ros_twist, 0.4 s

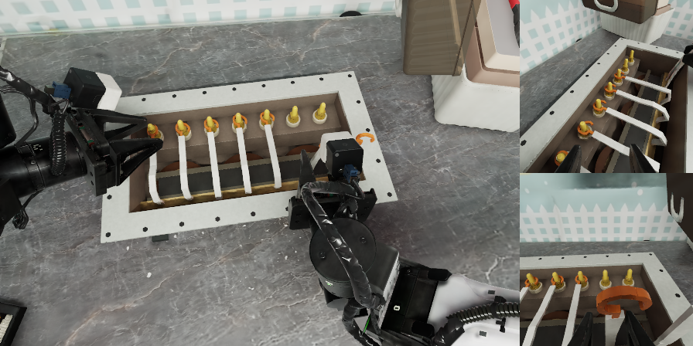R 310 -78 152, 99 2 -17, 2 -100 0, 29. L 361 156 163, 48 -78 -39, -85 -53 1, 41. Camera 102 23 565, 42 -5 -91, -9 -100 1

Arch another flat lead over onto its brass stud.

right_twist: {linear: {x: 0.000, y: 0.000, z: 0.000}, angular: {x: 0.00, y: 0.00, z: 0.00}}
right_gripper: {position: 0.024}
left_twist: {linear: {x: 0.000, y: -0.001, z: 0.001}, angular: {x: 0.01, y: -0.03, z: -0.02}}
left_gripper: {position: 0.042}
